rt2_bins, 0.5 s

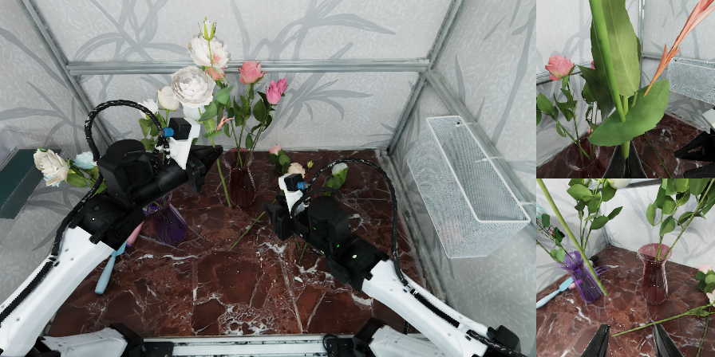R 283 -65 298, 73 63 -26, 61 -78 -17, 39. L 324 55 439, 67 -74 -8, -74 -67 -2, 2. Camera -114 -51 882, 63 -1 -78, -2 -100 0

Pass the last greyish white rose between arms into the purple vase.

0 140 112 106 116 166 97 146 141 176 155 129 130 177 255
